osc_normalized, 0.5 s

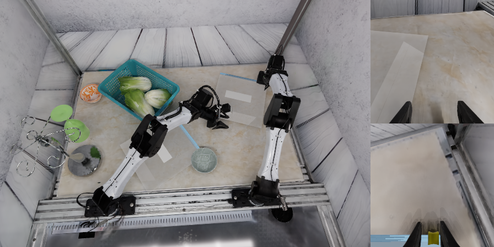R 624 -495 17, 56 -20 -81, -33 -94 1, 24. L 355 -229 40, -19 -87 -45, -98 21 2, 51. Camera -96 2 912, 46 -3 -89, -6 -100 0

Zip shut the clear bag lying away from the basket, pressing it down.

[0.009, -0.004, 0.004, 0.000, 0.000, 0.000, 0.50, 0.000, 0.000, 0.000, 0.000, 0.000, 0.000, -0.05]
